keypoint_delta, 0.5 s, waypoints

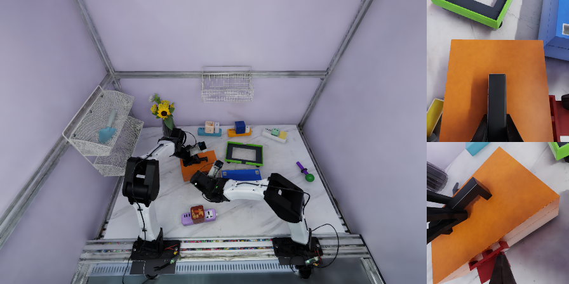R -37 798 445, -17 60 78, 84 50 -20, 0. L -81 785 526, 60 79 15, 25 0 -97, 16. Camera 874, 0 77 64, 100 0 0

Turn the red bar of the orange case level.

R498501500495504496495504496 L498500498495500516502500485
